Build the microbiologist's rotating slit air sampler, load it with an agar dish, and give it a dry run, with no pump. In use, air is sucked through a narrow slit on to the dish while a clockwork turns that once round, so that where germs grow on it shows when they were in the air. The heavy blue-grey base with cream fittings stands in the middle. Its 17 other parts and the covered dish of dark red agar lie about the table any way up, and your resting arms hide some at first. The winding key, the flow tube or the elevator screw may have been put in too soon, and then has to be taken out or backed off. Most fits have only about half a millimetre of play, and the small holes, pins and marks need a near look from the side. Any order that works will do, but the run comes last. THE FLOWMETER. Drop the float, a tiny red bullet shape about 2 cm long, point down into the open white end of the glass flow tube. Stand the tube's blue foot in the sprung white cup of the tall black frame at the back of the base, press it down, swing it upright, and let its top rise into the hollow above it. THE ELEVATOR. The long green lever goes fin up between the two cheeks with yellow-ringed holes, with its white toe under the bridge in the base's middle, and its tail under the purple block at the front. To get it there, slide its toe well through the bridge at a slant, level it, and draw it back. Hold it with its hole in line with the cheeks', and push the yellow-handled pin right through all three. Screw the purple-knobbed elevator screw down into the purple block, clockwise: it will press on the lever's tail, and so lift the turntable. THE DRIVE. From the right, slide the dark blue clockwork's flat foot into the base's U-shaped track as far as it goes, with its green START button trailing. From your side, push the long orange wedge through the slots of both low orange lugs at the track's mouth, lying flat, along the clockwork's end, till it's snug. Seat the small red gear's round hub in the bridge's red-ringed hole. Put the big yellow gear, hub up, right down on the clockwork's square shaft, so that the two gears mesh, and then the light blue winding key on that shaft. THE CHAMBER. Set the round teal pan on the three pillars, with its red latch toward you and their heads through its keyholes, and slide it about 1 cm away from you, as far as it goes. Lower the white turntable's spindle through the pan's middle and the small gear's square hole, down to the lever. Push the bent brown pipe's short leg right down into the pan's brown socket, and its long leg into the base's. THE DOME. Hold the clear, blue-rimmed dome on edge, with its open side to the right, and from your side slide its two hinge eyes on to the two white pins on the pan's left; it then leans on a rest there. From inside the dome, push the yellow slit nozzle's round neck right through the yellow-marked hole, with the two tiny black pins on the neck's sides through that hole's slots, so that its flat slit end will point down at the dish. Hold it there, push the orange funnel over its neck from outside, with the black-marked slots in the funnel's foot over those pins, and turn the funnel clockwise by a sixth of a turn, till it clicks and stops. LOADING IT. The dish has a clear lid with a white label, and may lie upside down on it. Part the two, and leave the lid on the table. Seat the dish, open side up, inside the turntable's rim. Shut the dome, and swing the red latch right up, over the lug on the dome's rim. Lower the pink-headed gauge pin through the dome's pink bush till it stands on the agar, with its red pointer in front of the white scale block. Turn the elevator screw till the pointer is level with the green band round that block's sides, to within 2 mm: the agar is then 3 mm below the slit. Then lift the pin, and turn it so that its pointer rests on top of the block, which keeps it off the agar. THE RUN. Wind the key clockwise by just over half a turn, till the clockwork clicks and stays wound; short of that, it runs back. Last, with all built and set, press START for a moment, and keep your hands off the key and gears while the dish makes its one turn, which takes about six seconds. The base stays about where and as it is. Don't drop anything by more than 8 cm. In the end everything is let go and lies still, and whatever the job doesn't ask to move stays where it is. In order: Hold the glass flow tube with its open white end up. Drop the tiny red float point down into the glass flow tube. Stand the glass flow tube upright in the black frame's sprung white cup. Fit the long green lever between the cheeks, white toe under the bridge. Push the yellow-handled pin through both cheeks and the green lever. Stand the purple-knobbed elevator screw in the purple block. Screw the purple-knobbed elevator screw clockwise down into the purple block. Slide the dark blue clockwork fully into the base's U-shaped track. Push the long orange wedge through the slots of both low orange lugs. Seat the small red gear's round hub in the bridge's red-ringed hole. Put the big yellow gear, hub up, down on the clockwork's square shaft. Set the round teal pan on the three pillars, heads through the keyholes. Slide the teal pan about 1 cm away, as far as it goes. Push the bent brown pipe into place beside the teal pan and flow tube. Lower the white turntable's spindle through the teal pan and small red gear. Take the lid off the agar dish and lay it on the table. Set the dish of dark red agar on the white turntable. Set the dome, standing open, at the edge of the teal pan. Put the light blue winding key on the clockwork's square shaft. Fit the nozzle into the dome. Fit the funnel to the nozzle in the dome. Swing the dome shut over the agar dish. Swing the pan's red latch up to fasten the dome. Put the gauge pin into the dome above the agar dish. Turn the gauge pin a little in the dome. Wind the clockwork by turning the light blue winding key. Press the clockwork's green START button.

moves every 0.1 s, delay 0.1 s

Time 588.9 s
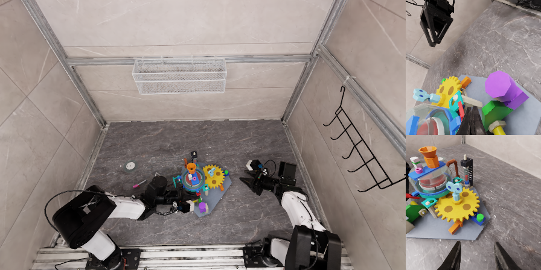C550 R544690346427542554559499581040 L495702326594532513488566426000

L499484504500501496500
L500485504502501496500
L499485505503500496500
L499485505503500497500
